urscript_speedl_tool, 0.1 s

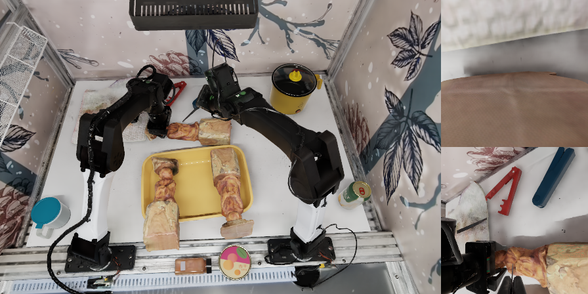R -48 679 568, -43 67 60, 81 58 -7, 1. L -213 852 571, 0 100 8, 9 -8 99, 52. Camera 883, 1 86 50, 100 -1 0

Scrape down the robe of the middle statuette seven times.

speedl(in_tool([-0.052, -0.060, 0.064, 0.00, 0.06, 0.01]), a=5) # right
rq_move(255) # right
speedl(in_tool([0.000, 0.000, 0.000, 0.00, 0.00, 0.00]), a=5) # left
rq_move(222) # left
